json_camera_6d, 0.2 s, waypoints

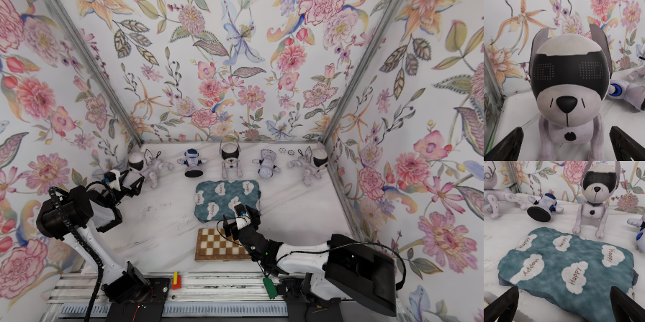R -22 209 712, -40 -48 78, 90 -33 26, 96. L -508 69 838, 37 -73 57, 93 31 -21, 90. Camera 796, 0 -64 -77
{"right": {"position": [-0.022, 0.209, 0.712], "rotation": [-0.135, -0.812, -0.568, 0.904, -0.335, 0.264], "gripper": 0.096}, "left": {"position": [-0.508, 0.069, 0.838], "rotation": [0.025, -0.609, -0.793, 0.929, 0.308, -0.207], "gripper": 0.090}}

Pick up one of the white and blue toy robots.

{"right": {"position": [-0.022, 0.209, 0.712], "rotation": [-0.136, -0.812, -0.567, 0.904, -0.335, 0.264], "gripper": 0.097}, "left": {"position": [-0.509, 0.101, 0.820], "rotation": [-0.089, -0.687, -0.721, 0.958, 0.140, -0.251], "gripper": 0.090}}
